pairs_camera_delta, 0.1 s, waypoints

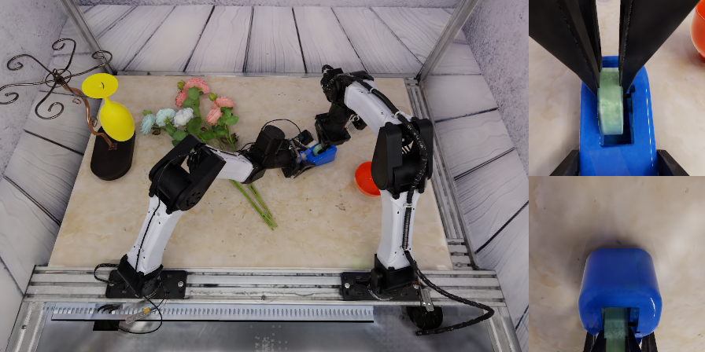R 182 -95 929, -13 51 85, 35 83 -44, 14. L 134 -58 954, 84 -6 55, 34 83 -44, 54. Camera 846, 0 -46 -89

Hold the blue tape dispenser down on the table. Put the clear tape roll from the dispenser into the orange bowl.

R: position x=+0 y=-5 z=-20 rotation rx=+0.2 ry=-0.1 rz=+0.1 grip=-14 | L: position x=+0 y=+1 z=+2 rotation rx=-0.2 ry=-0.3 rz=+0.1 grip=-41
